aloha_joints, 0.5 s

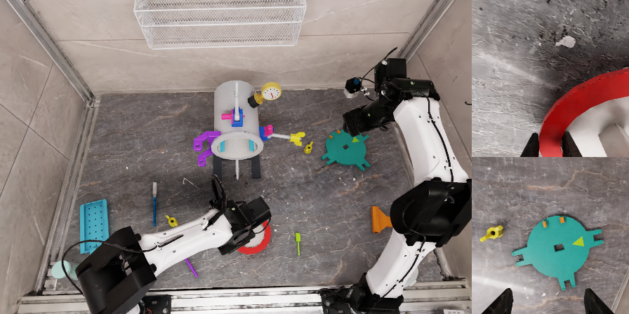R joints -5 118 115 -69 -1 -24, 467 -344 173, 31 0 -95, 31 -95 10, 63. L joints -57 105 67 -52 -1 -85, 171 31 29, 0 0 -100, 46 -89 0, 18. Camera 33 30 838, 45 -2 -89, -4 -100 0
[-0.994, 1.829, 1.163, -0.905, -0.012, -1.491, 0.19, -0.083, 2.055, 2.006, -1.196, -0.021, -0.421, 0.68]

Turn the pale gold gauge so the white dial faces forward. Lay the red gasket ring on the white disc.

[-0.994, 1.829, 1.163, -0.905, -0.011, -1.491, 0.05, -0.215, 2.142, 1.953, -1.275, 0.002, -0.746, 0.69]
